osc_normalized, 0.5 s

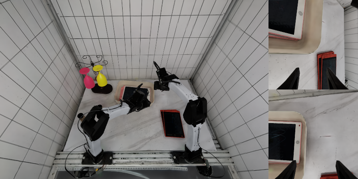R 486 -165 173, 48 -3 -88, -9 -100 -1, 70. L 356 -48 126, 45 -59 -67, -1 -75 66, 46. Camera -119 51 892, 63 0 -77, -1 -100 -1

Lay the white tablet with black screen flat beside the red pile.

[0.057, 0.253, -0.148, -0.011, 0.038, -0.029, -0.53, 0.310, 0.339, 0.087, 0.271, -0.028, -0.016, -0.16]
